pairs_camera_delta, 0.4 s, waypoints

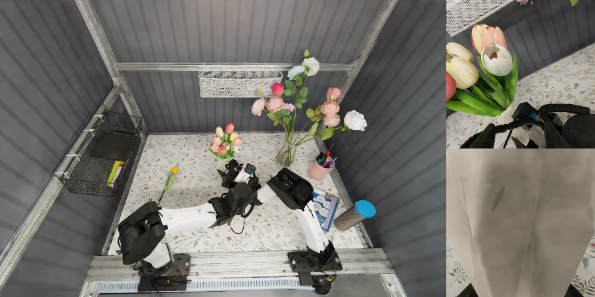R 3 103 967, -70 -49 52, 71 -54 45, 61. L 59 86 765, 8 -67 74, 89 38 25, 45. Camera 887, 0 -64 -77

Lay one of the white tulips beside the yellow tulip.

R: position x=+0 y=+0 z=+0 rotation rx=+0.0 ry=+0.0 rz=+0.0 grip=-5 | L: position x=-1 y=-25 z=-30 rotation rx=+6.9 ry=+0.9 rz=-5.9 grip=+1
